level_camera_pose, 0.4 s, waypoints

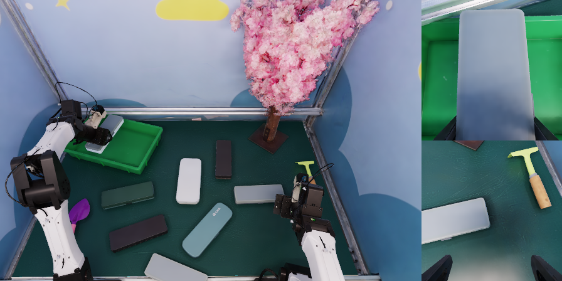R 298 791 388, 13 75 65, 98 0 -19, 92. L -437 778 674, 16 82 55, 96 0 -28, 68. Camera 891, 1 76 65, 100 -2 0
R574698347513575565598500481092 L391694418516582555596500472068

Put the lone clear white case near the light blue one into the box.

L392701424516581556596501471056
